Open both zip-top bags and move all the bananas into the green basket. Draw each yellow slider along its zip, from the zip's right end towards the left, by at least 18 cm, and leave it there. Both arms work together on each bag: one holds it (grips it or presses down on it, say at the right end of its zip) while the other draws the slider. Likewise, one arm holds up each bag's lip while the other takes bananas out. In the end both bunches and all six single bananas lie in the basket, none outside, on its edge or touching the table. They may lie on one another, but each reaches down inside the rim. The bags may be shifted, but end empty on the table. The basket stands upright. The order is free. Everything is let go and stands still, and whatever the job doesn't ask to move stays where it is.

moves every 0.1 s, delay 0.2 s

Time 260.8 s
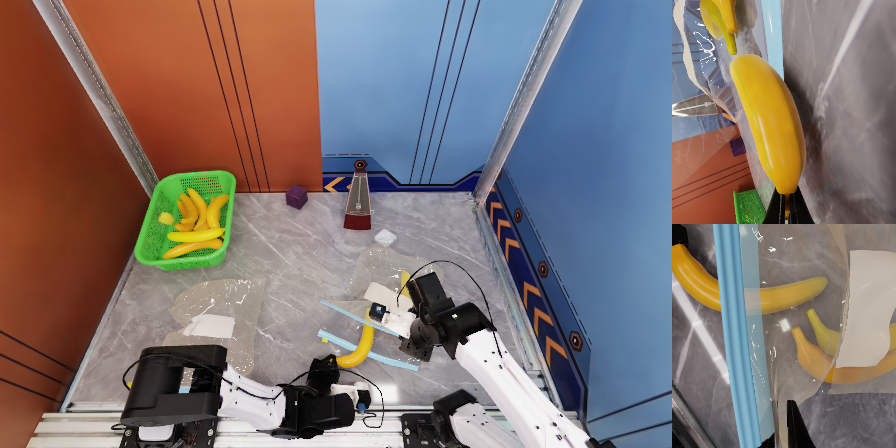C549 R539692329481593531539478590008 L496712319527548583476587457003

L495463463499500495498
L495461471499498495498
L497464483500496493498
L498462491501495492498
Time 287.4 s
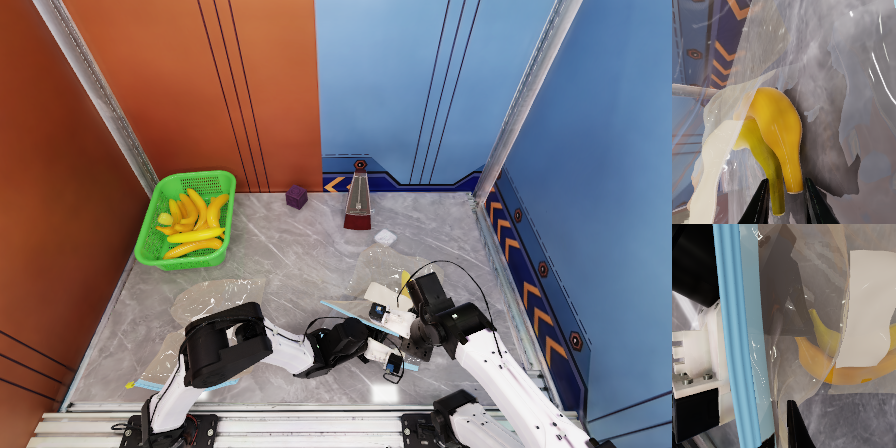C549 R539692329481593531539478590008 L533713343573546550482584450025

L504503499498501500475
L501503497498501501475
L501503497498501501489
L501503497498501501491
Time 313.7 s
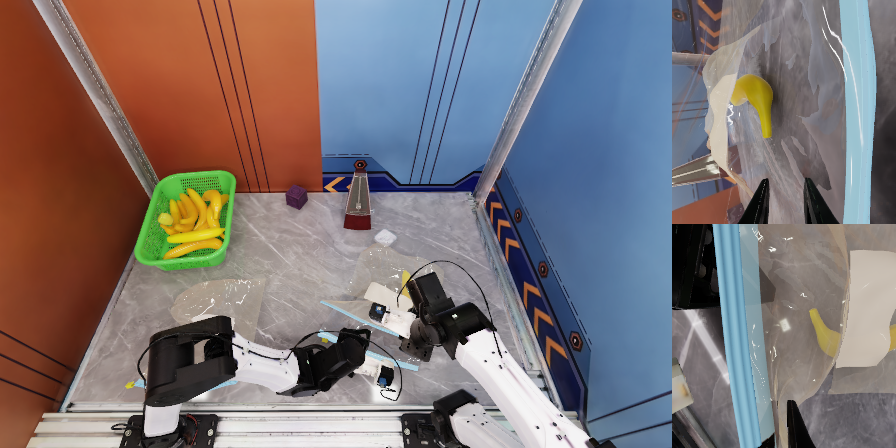C549 R539692329481593531539478590008 L519710337554552566476585453025

L511491514504497492500
L510493514504497493500
L508494513503497494500
L506493511503497495500
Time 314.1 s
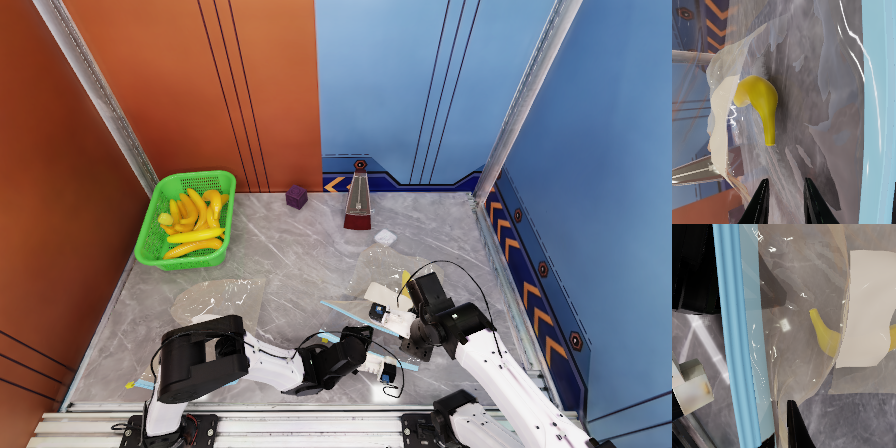C549 R539692329481593531539478590008 L522710339555549568479587455025

L505491510502498495500
L505491508502498495500
L504491507502498496500
L504492506502498496500
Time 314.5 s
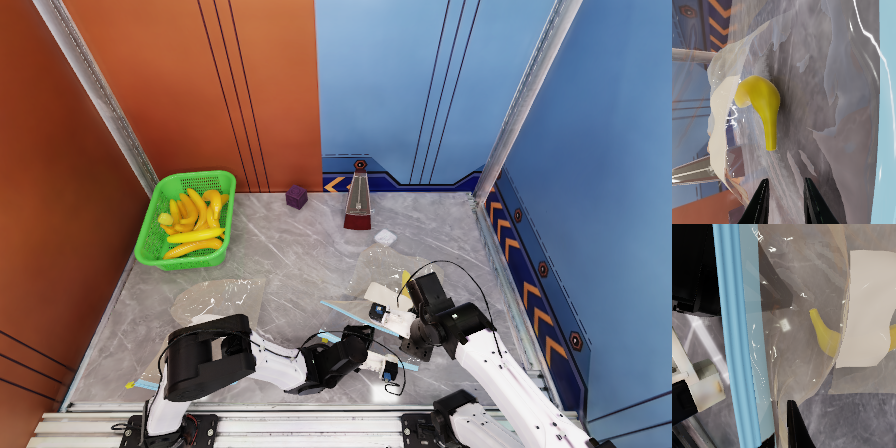C549 R539692329481593531539478590008 L522710340555547569481587455025

L503493506502498497500
L503494505501498497500
L501496504
L500498502
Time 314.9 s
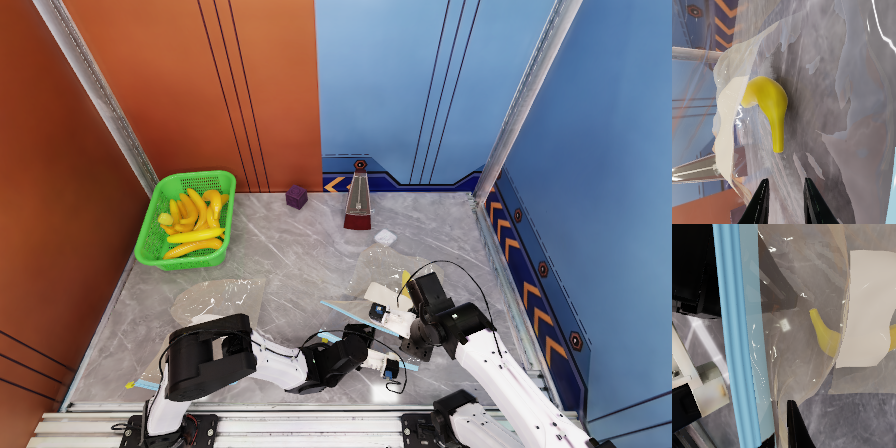C549 R539692329481593531539478590008 L523709341555545570483588456025

hold
hold
hold
L507504506501500500500
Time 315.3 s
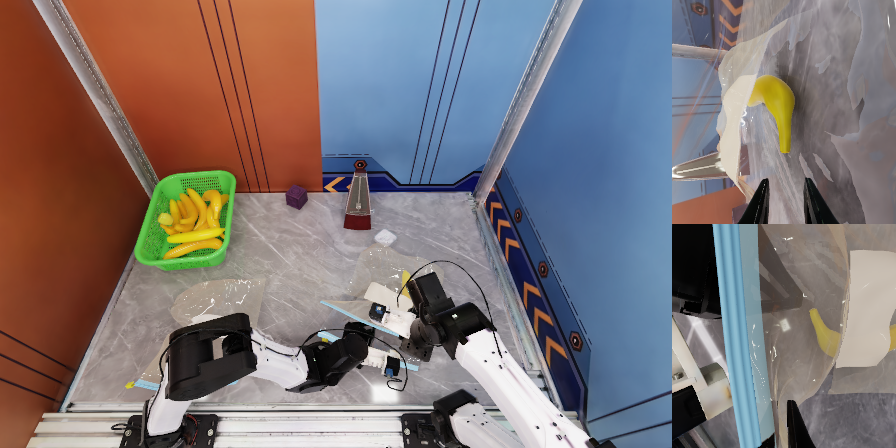C549 R539692329481593531539478590008 L523708342555544571484589457025

L513506512502500500500
L512506512
L510506512
L509504510
L511504509
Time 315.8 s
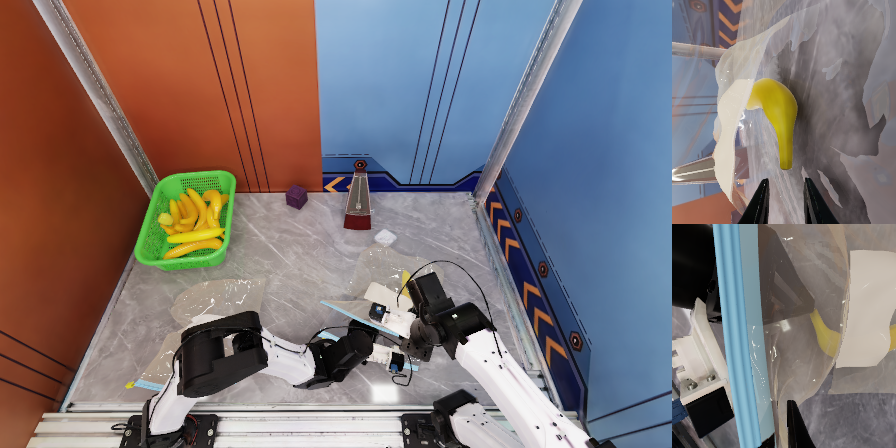C549 R539692329481593531539478590008 L526711346554543572485589458025

L510505507
L508506505501503501500
L508505504501503501500
L507505503500503501500
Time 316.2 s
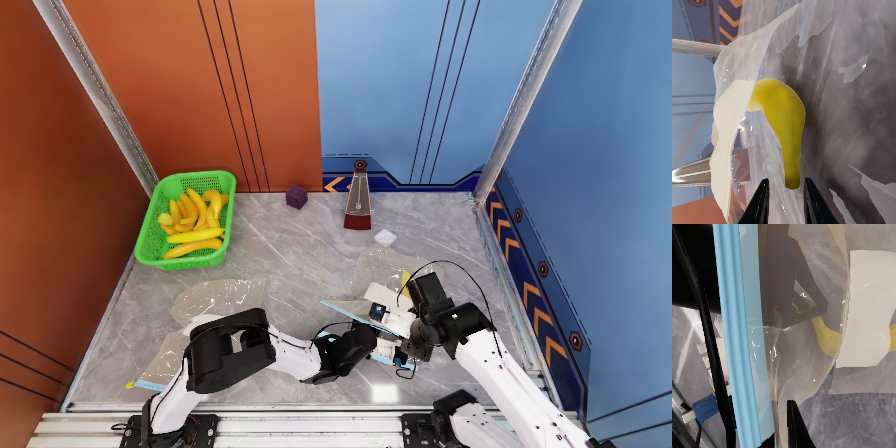C549 R539692329481593531539478590008 L529712349553542573486590458025

L508504503
L508504503
L506504502
L504505500500503502475
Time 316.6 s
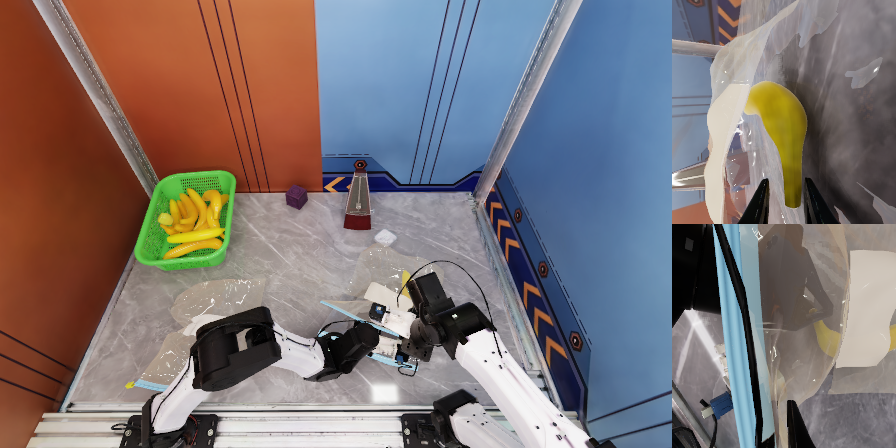C549 R539692329481593531539478590008 L530712351553542573486590459025

L502504498500503502475
L502503497500503502492
L502503497500502501494
L502502497499502501494
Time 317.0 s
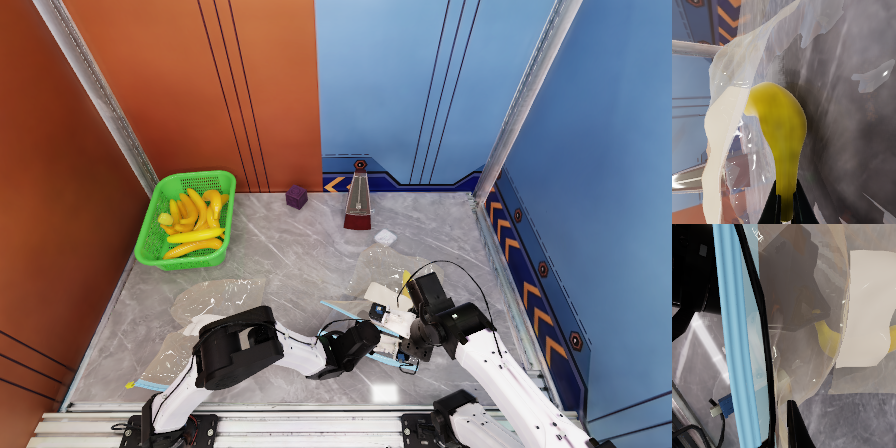C549 R539692329481593531539478590008 L531713352553542573485590459007

L502502497499502501494
L502502497
L501502498
L501502498
L500502498
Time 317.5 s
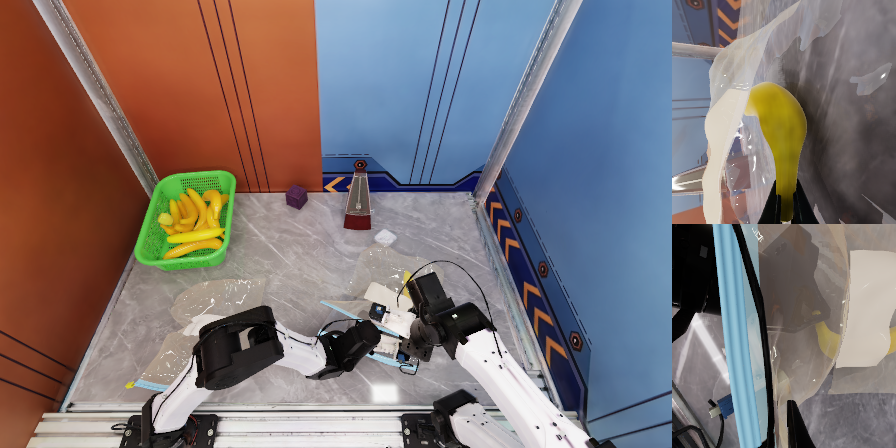C549 R539692329481593531539478590008 L531713352554542573485590459007

L500502499
L499502499
L499502499
L499502499
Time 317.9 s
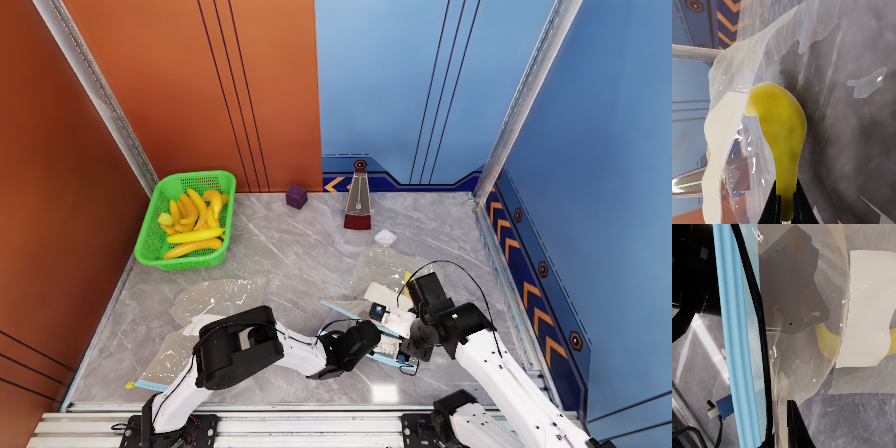C549 R539692329481593531539478590008 L531713352555542572484590459007

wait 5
L496500494500501502494
L493499488501501503494
L489498481501502504494
L484496476501503505494
L481495468501504506494
L480496464501505506494
L479495460501505506494
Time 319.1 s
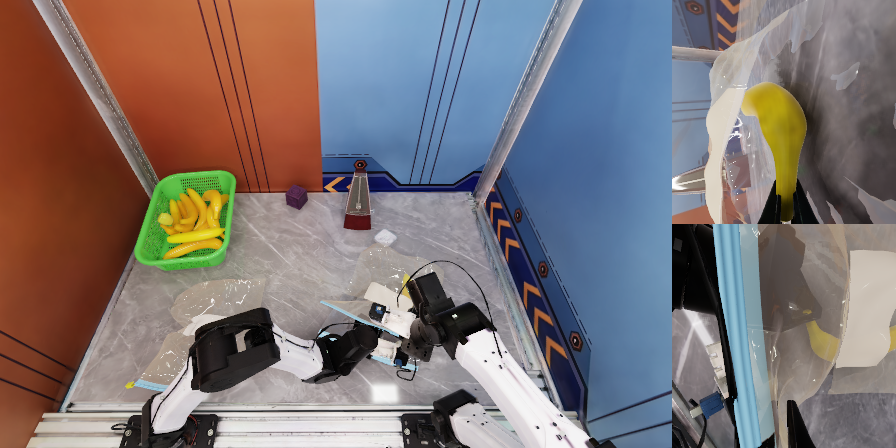C549 R539692329481593531539478590008 L528713347555543572482590460007

L478495457500506505494
L483495468500504503494
L483495468499504501494
L482494466498504499494
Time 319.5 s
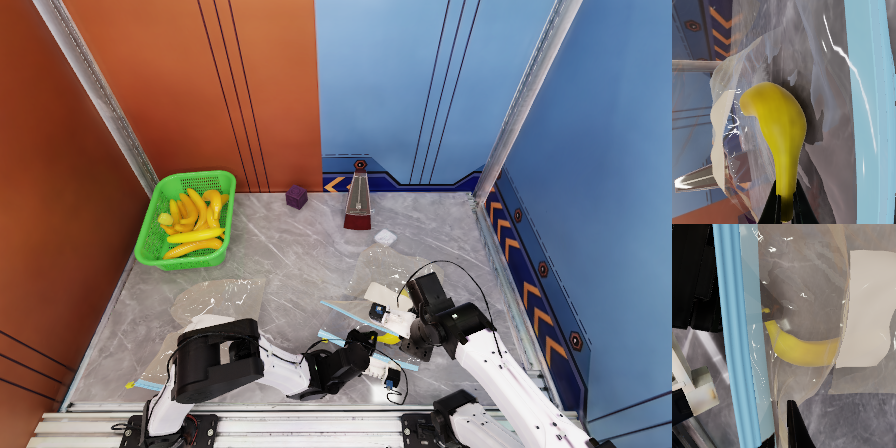C549 R539692329481593531539478590008 L523712334557545568475589462007

L480493462497504498494
L479492459496503496494
L478491460495502494494
L475490461495500493494
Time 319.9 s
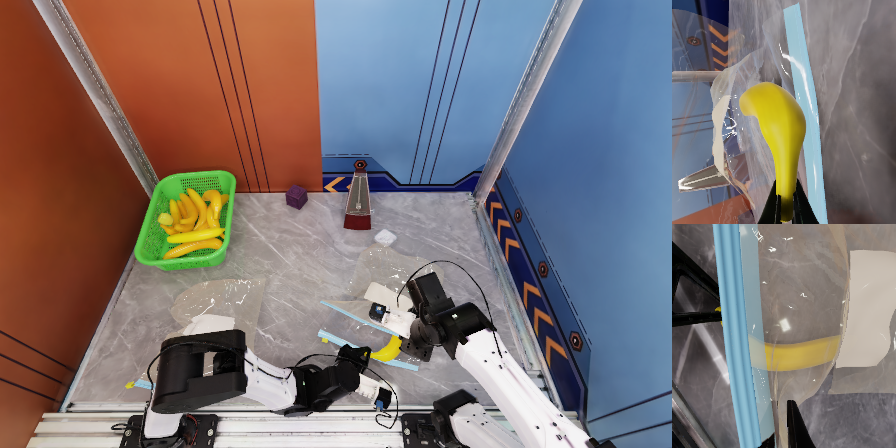C549 R539692329481593531539478590008 L518711324560547565473588461007

L469485467496495494494
L465480474497490495494
L462476482499486496494
L464469486498483495494
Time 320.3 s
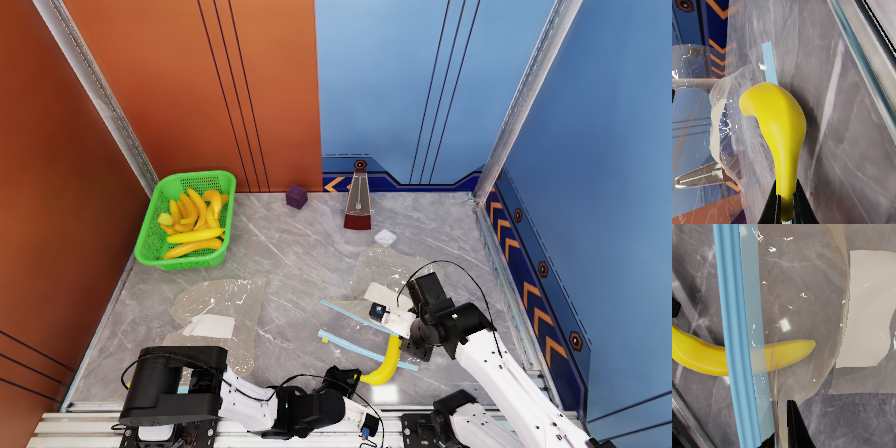C549 R539692329481593531539478590008 L511710311562549561473587458007

L467466487498482494494
L469468489497483495494
L478476496499486495494
L483476500499488495494
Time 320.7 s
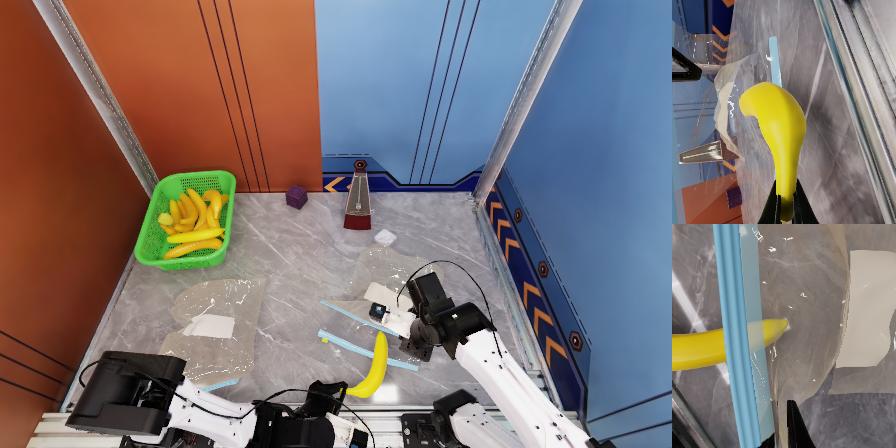C549 R539692329481593531539478590008 L502703303557550565479586453007

L485475501500490495494
L488471499500492493494
L491469498500493492494
L493472499501493492494
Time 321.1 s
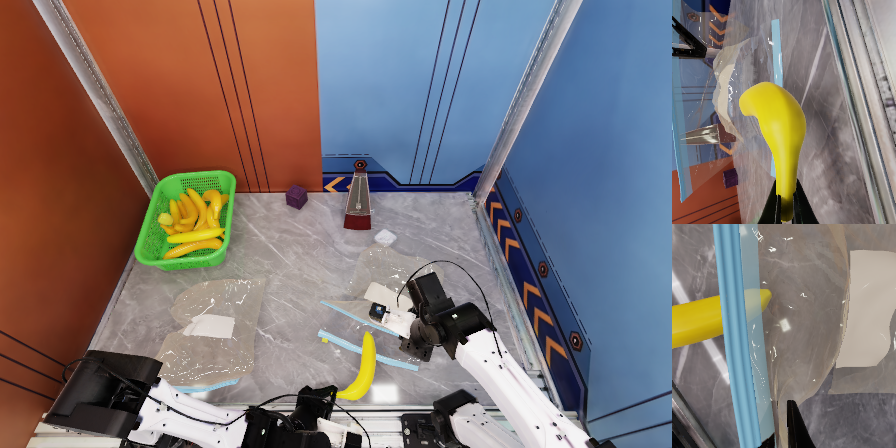C549 R539692329481593531539478590008 L498700301552552568482584449007

L494475500501493493494
L494476500501494493494
L495475501501494493494
L495474500501495492494
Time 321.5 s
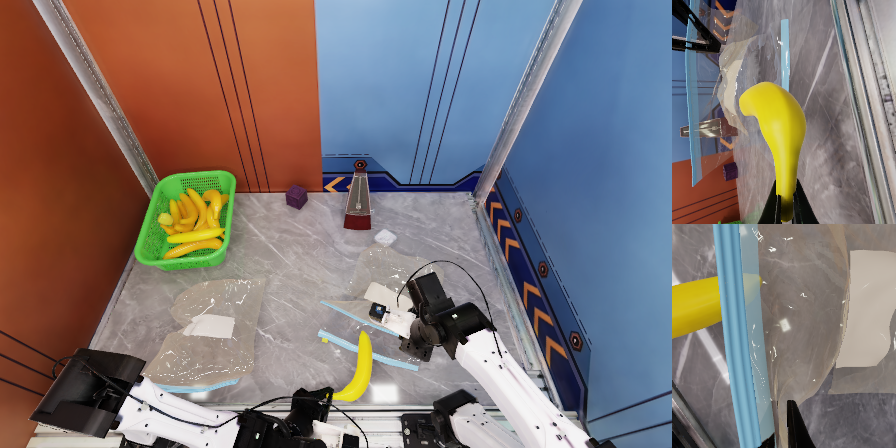C549 R539692329481593531539478590008 L496696300550552569485584448007

L497475500502495492494
L498478501502496493494
L499481503502496493494
L500481504502496493494
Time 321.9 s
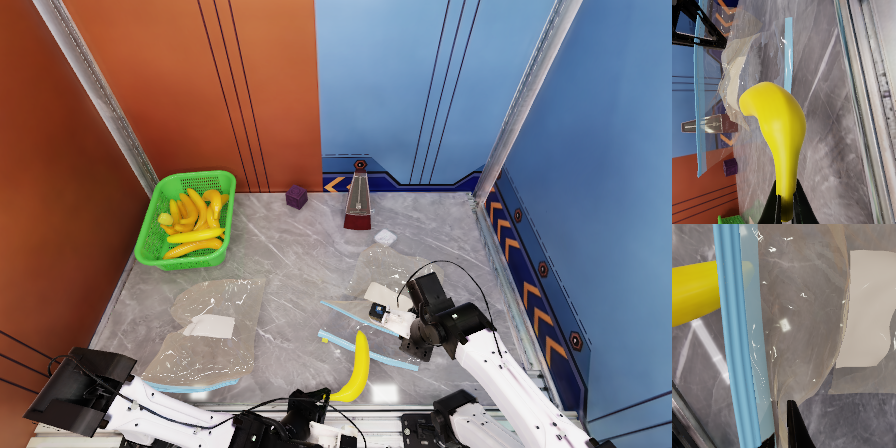C549 R539692329481593531539478590008 L495694299550552569486584447007

L500481503502496492494
L501481503502496492494
L502483502502497493494
L502489502501498495494
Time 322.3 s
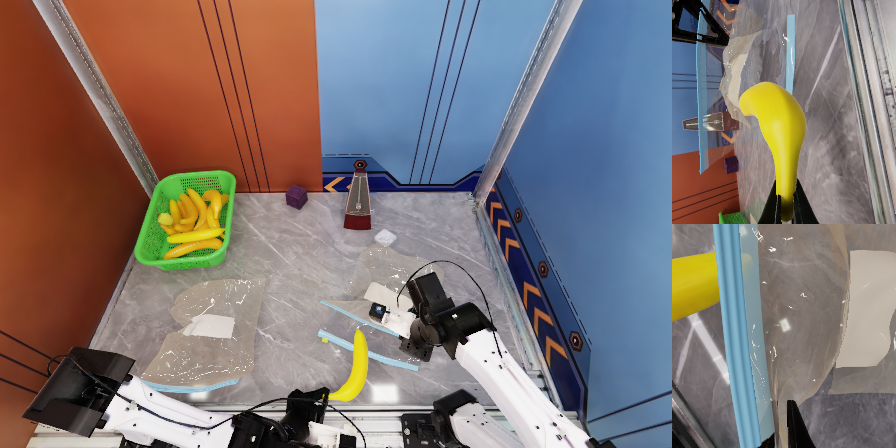C549 R539692329481593531539478590008 L495692300550550571490585448007

L501495501
hold
hold
hold
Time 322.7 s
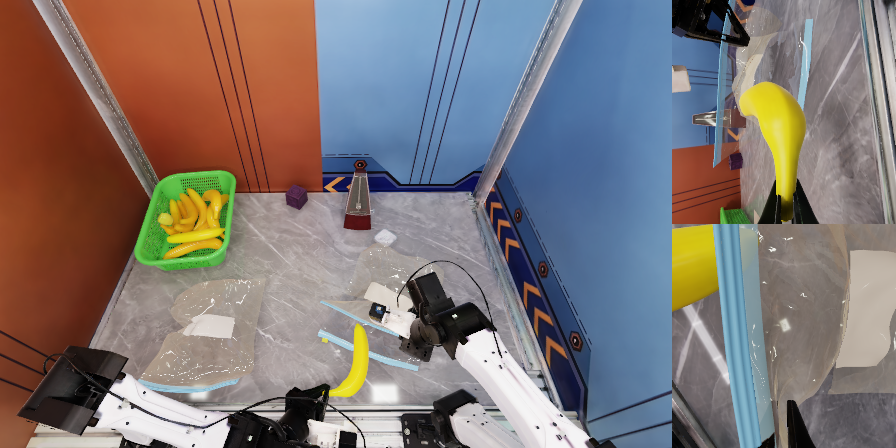C549 R539692329481593531539478590008 L495690300550547572493586449007

hold
L497487495498501502494
L492474490497501504494
L490467489497501505494
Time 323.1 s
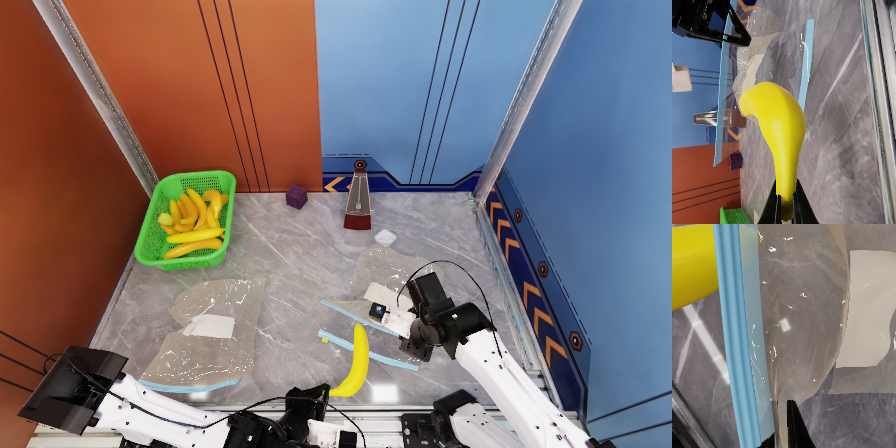C549 R539692329481593531539478590008 L495687299550548572493585448007

L484467494496500507494
L476473501497498512494
L472475504497498515494
L477486502498499513494
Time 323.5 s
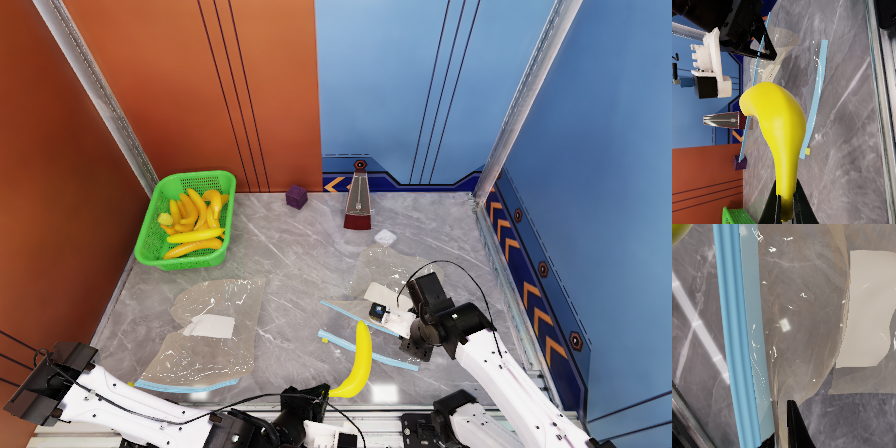C549 R539692329481593531539478590008 L494672297551549571495584445007

L476487508498498513494
L475487514497496513494
L475478519496495513494
L480482517497496510494
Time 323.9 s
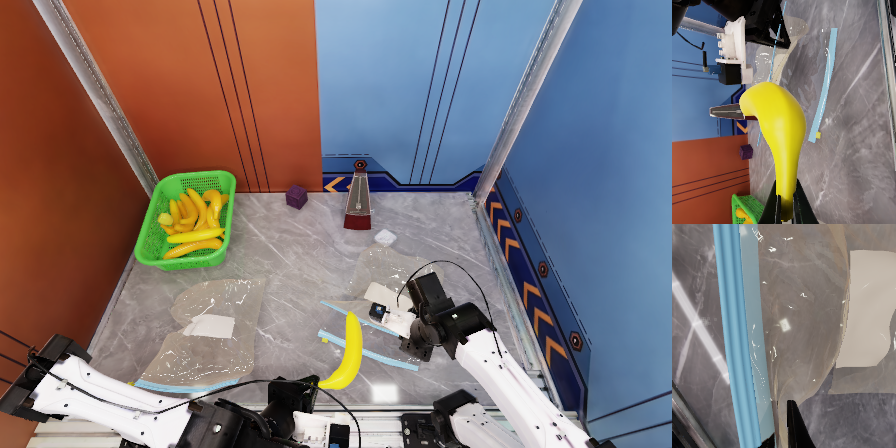C549 R539692329481593531539478590008 L489664299546554571491582443007

L481487524497495510494
L483492529497494511494
L486489536496492511494
L490492526497495509494
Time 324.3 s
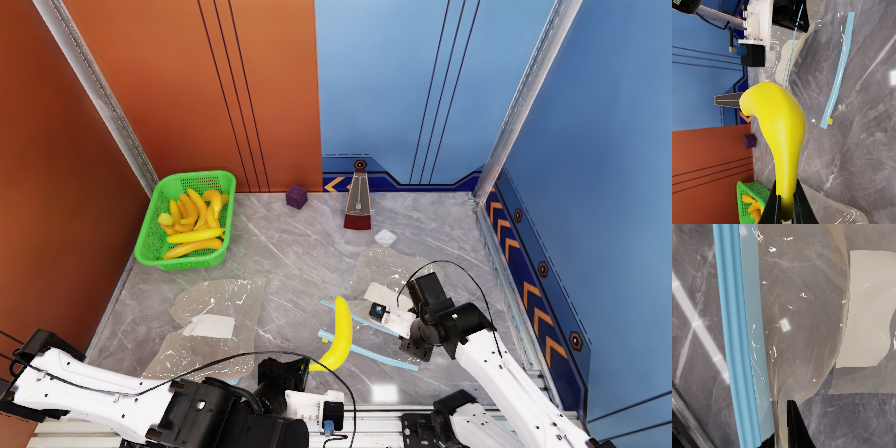C549 R539692329481593531539478590008 L485656306539556573494581441007

L493498527497496509494
L495505531497496511494
L496504540497493510494
L500504529497496509494
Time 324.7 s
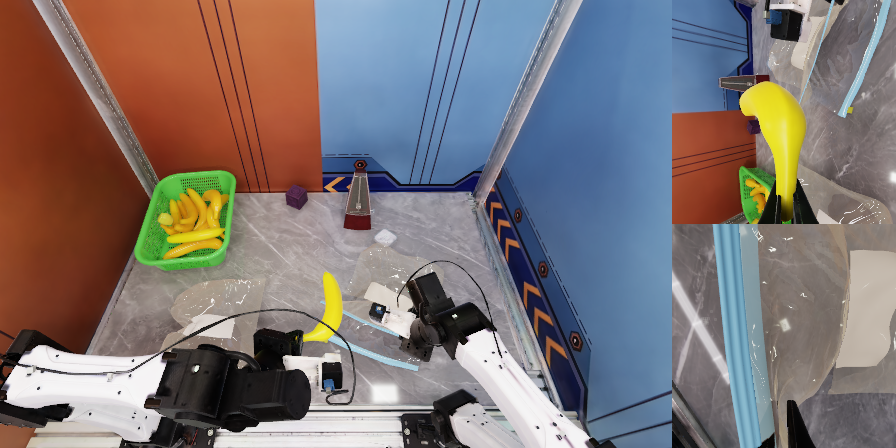C549 R539692329481593531539478590008 L482650319530558576499579439007

L499506528497497508494
L497507531497496508494
L495506541497493507494
L499507531497496506494
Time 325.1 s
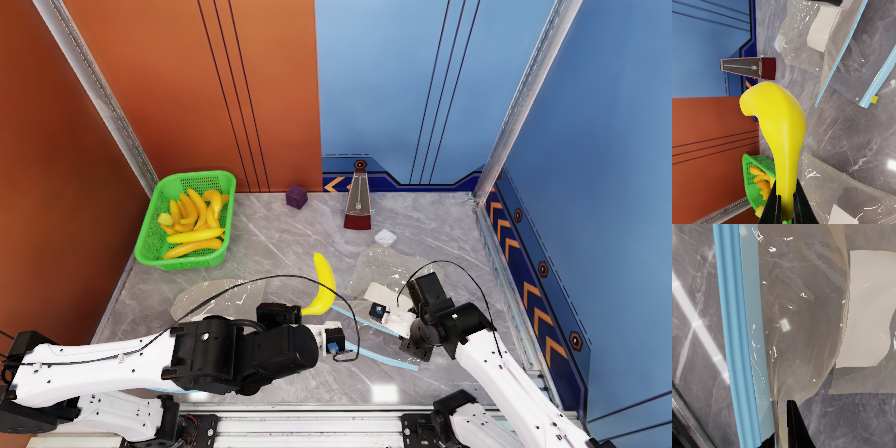C549 R539692329481593531539478590008 L480649330520560578502579439007

L498508530497496505494
L495510532496496505494
L491509540496493505494
L494509531496495504494
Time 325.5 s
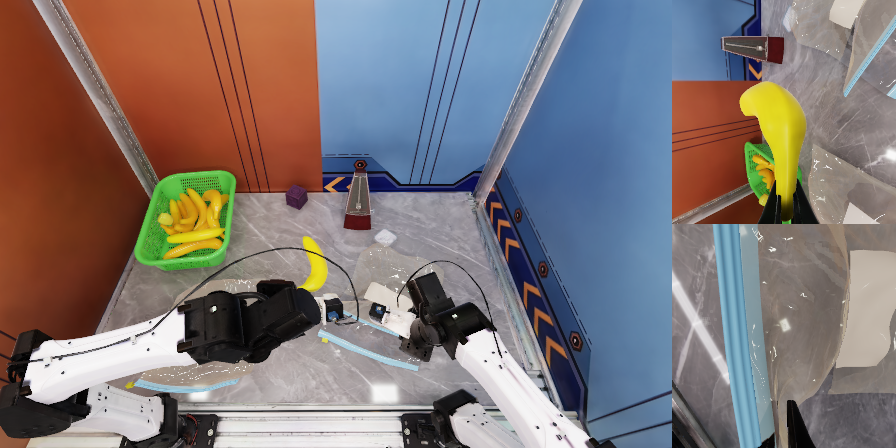C549 R539692329481593531539478590008 L476649341511560579506579439007

L494511529496496504494
L491513531496495504494
L486513538496493505494
L491513530496495504494
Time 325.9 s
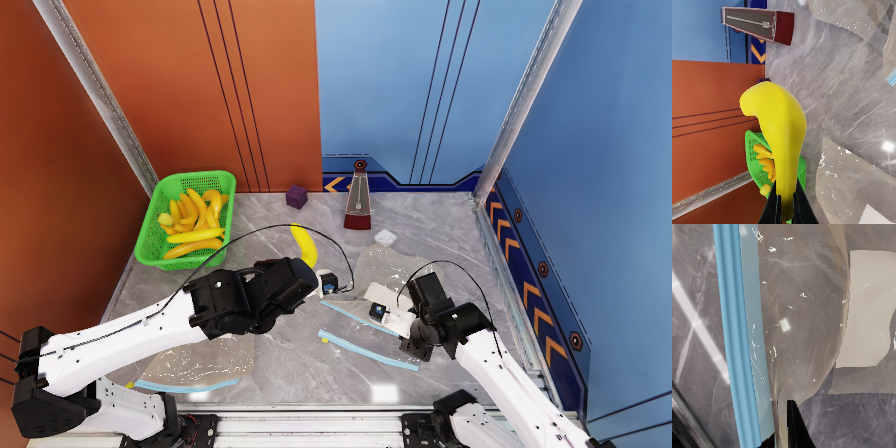C549 R539692329481593531539478590008 L472649350504561579509578439007

L490513529496496503494
L488514531496495503494
L482515537496493503494
L488515530496495503494
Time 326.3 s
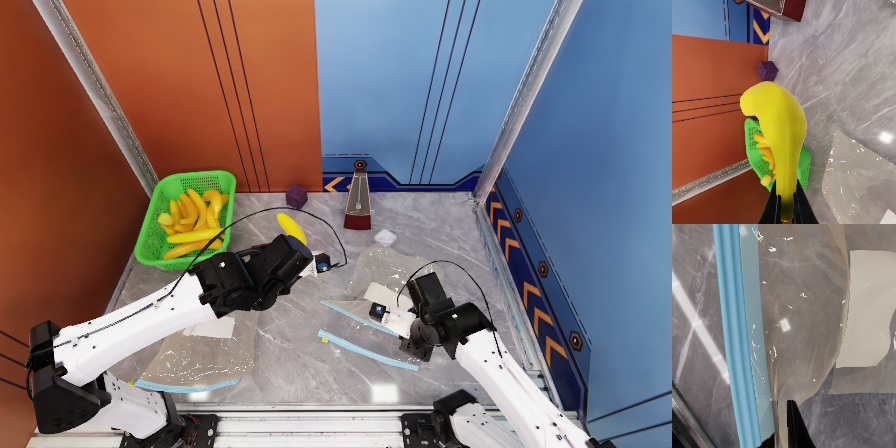C549 R539692329481593531539478590008 L465651362493562578514578439007

L488515528496496502494
L486515530496496502494
L481515536496495501494
L486515530497496501494
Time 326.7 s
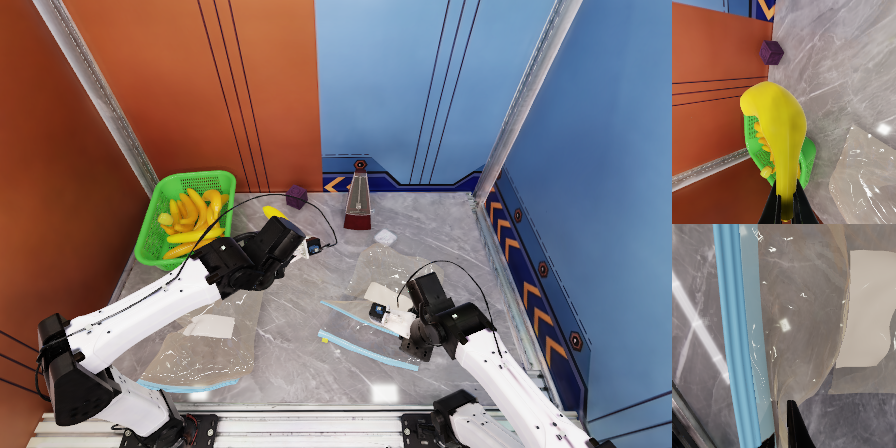C549 R539692329481593531539478590008 L459653369486563577517578440007

L486516529497497501494
L485516530497497501494
L478517536497496501494
L484516529497497501494
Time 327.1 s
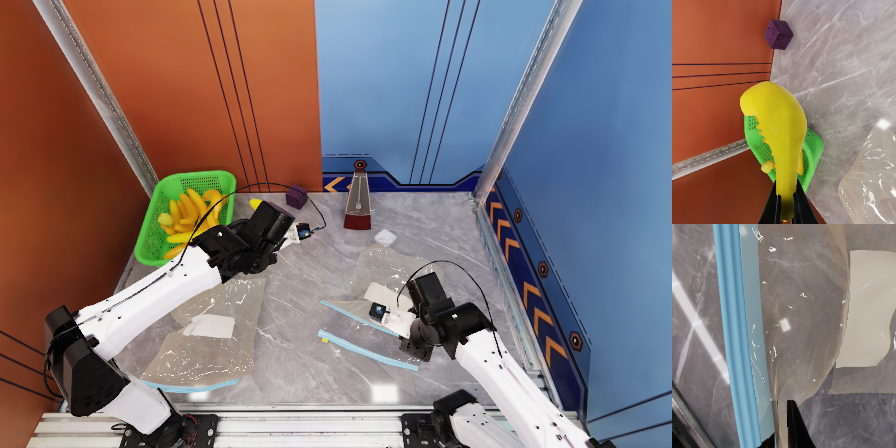C549 R539692329481593531539478590008 L452655378480562575522578441007

R500500500500500500521 L484516528498498500494
R500500500500500500521 L483515529499498500494
R500500500500500500516 L476516535499496500494
L481518529498497500494
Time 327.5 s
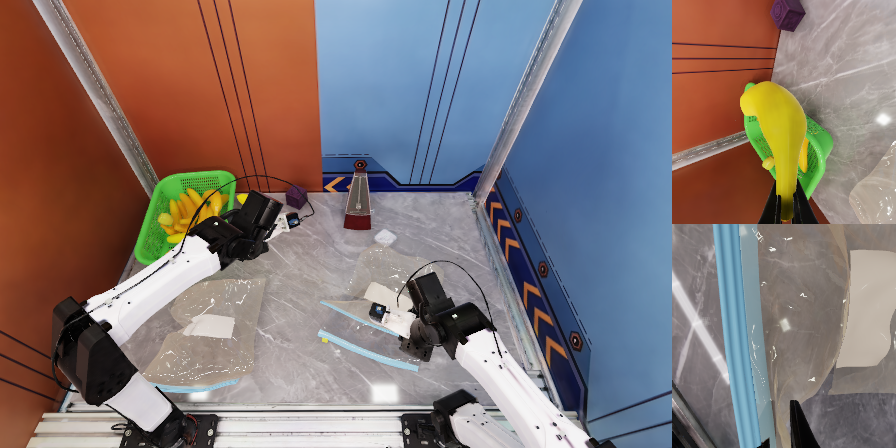C549 R539692329481593531539478590027 L443657388473562574526579444007

L481519528498498500494
L480517529499499500494
L473517533500497500494
L479518527
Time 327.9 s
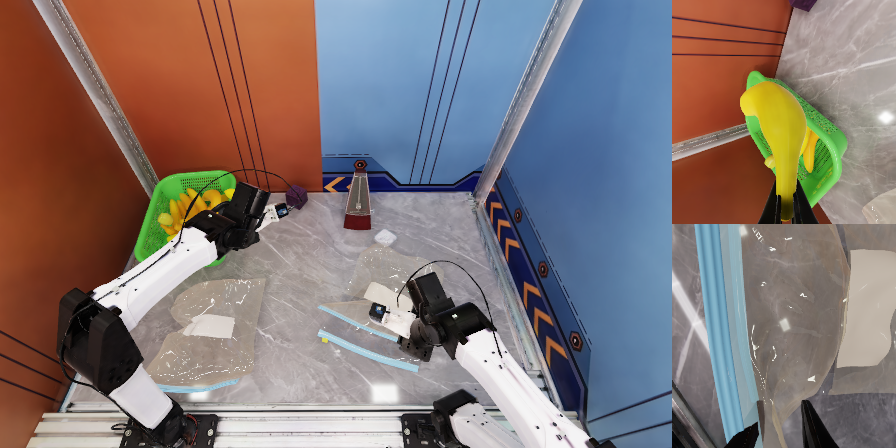C549 R539692329481593531539478590027 L436659394469561573529579446007

R501494498 L479520526499499500494
R503489496 L478520527499499500494
R504483495 L470522531500497500494
R503482497 L476522525
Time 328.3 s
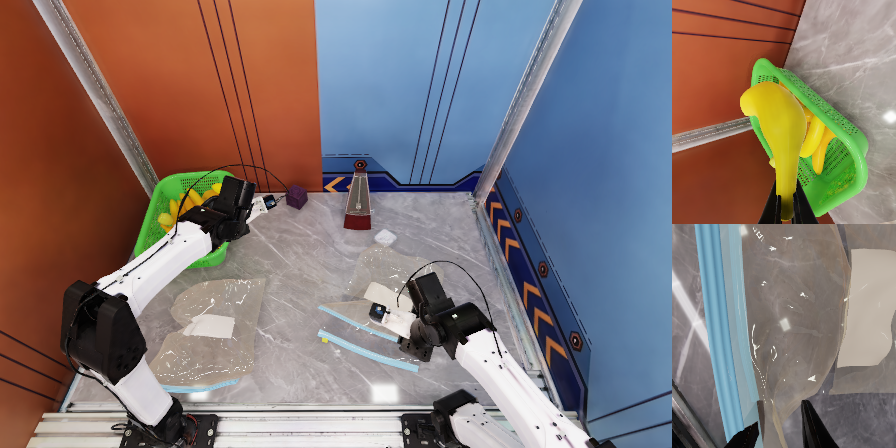C549 R539692329481594530539479590027 L425662403463559572532581451007

R504481496 L477522524499499500494
R505482494 L476521525500499500494
R506480493 L469524528501498500494
R504483494 L474524523
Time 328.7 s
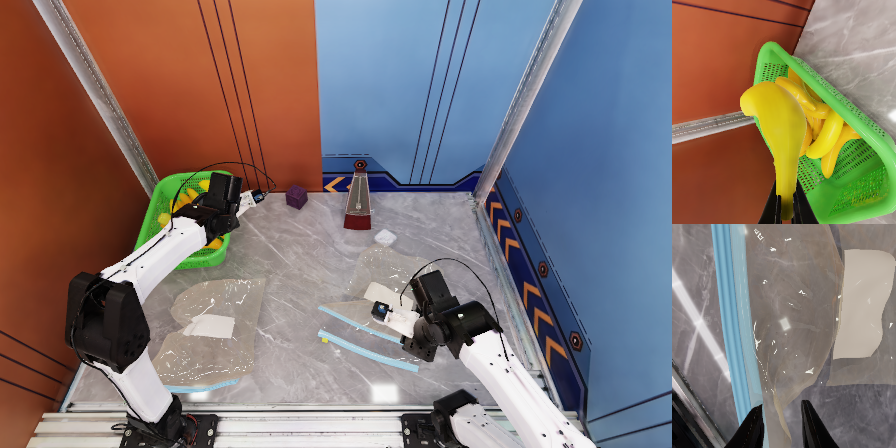C549 R540688328482593531540479589027 L417664408459557571534582454007

R508484492 L475525523500499500494
R512484490 L475527523501499500494
R515480489 L469531525501498501494
R510483491500497501500 L474530520
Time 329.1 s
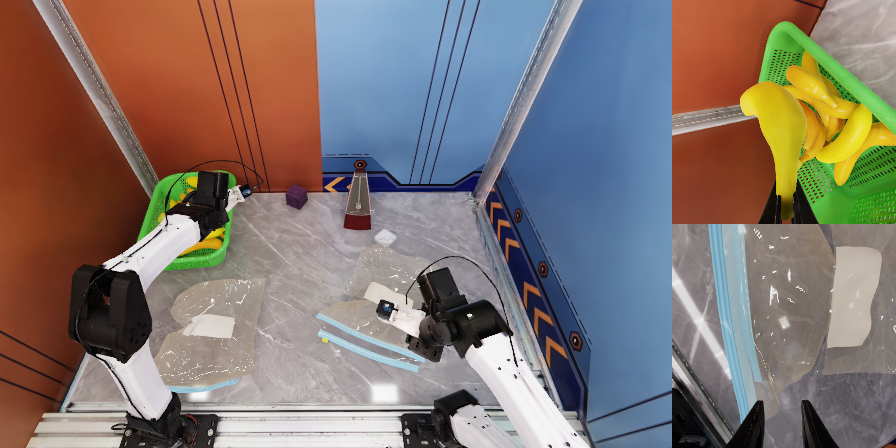C549 R544683326483593531542478588027 L406667415454553571536584460007

R511485489500496501500 L475534519500499500494
R514487488499496501500 L476536520501500500494
R519485487500496501500 L471542523501499500494
R512486489500495501500 L476539518
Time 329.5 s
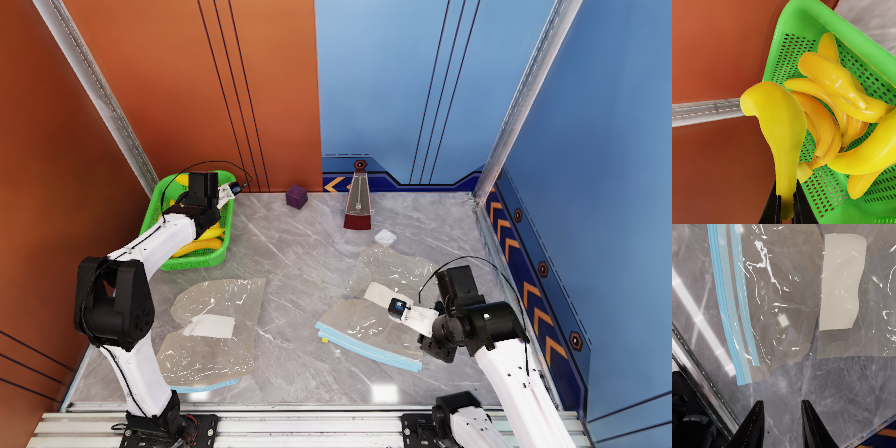C549 R549679325483593531543478588027 L398671420450550571537586464007

R502491491500493502500 L480543518499501500494
R495495493500493502500 L485544519501502500494
R495496496500495502500 L490540517
R496496498501497502500 L492544513
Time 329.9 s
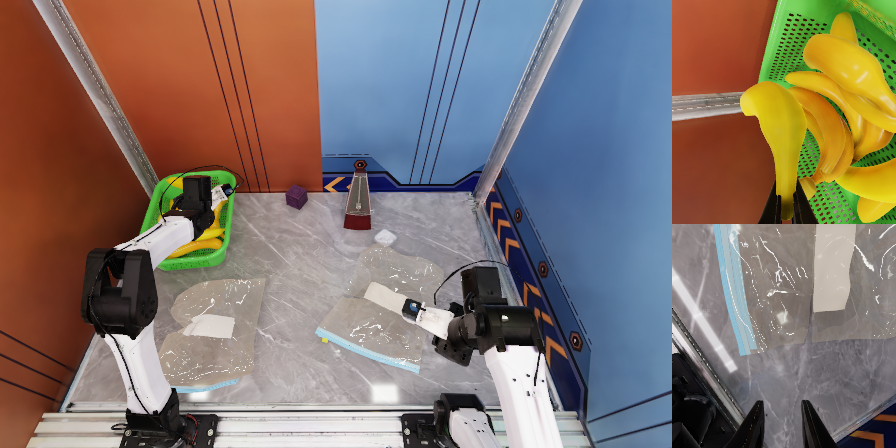C549 R553677322483593532541478588027 L390680426447548570537587469007

R496496498501498502500 L495541511499503499494
R497496499 L497532509499503499494
R498497500 L498528505498503499494
R499498500 L497524502497503499517
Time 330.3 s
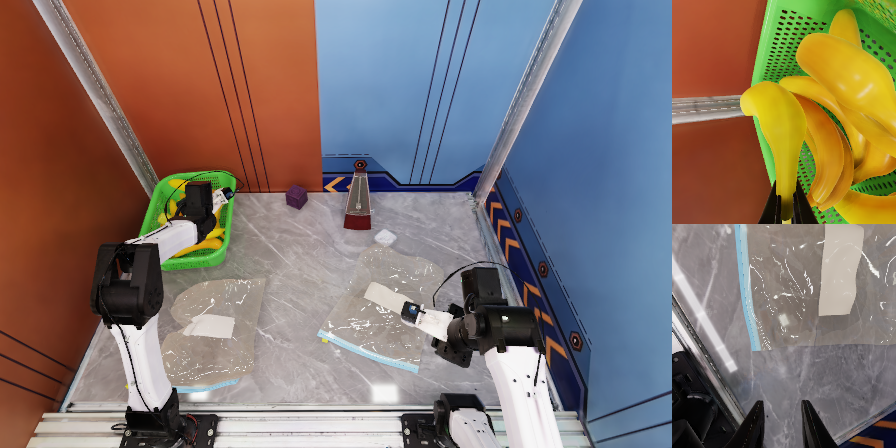C549 R552676322481593532539478589027 L389686429447546571537588470007

L497522501497503499517
L497523500496503499513
L497524499495503499500
L498523499495502500500
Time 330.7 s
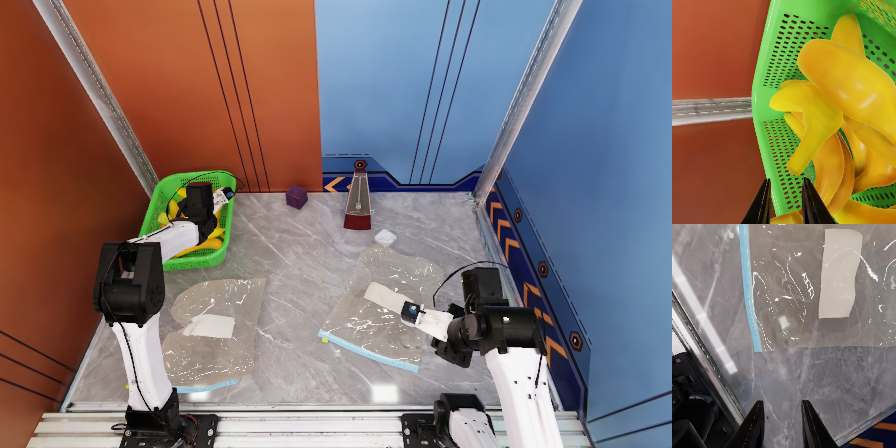C549 R552676322480593532539478589027 L389686429448545572537588472022

L500518499496502500500
L504499494
L507482489
L507463487
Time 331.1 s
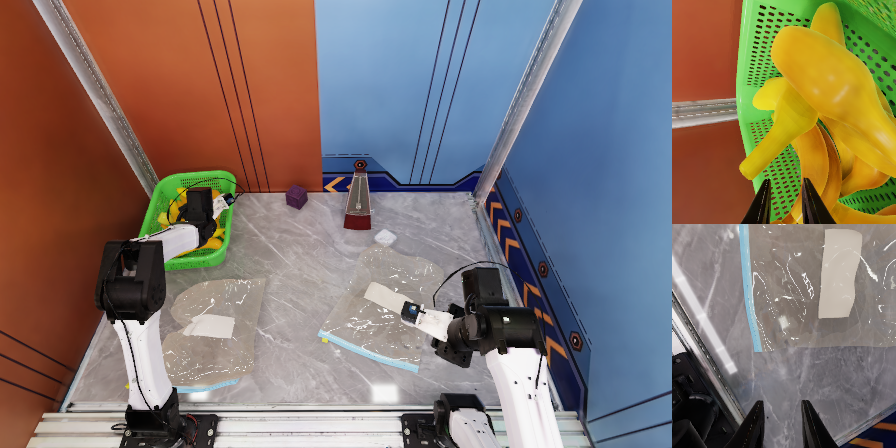C549 R552676322480593532539478589027 L388693428449549570537587466022

L507445485
L504444489504499500500
L505441489504499500500
L507443488503499500500
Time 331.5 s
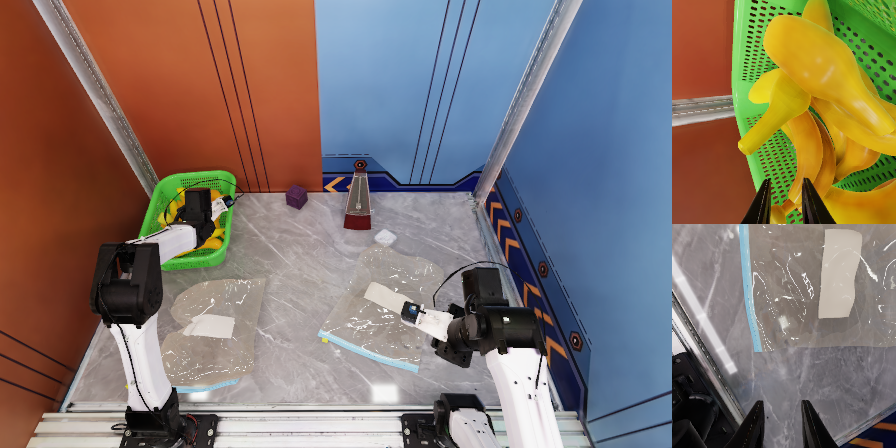C549 R552676322480593532539478589027 L388685425449550570537586465022

L507442487
L507448490504499500500
L509449490504499500500
L511456489504499500500
